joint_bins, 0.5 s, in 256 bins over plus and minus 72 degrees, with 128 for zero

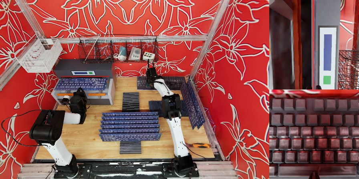R joints 12 151 135 -40 9 11, 630 -199 45, 59 -3 -80, -3 -100 2, 0. L joints -4 104 39 64 -22 -89, 475 332 173, 95 31 -2, 2 -1 100, 2. Camera -125 -60 873, 64 1 -76, -1 -100 -2

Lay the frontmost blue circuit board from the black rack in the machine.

128 129 129 128 128 128 0 128 132 127 131 128 128 0
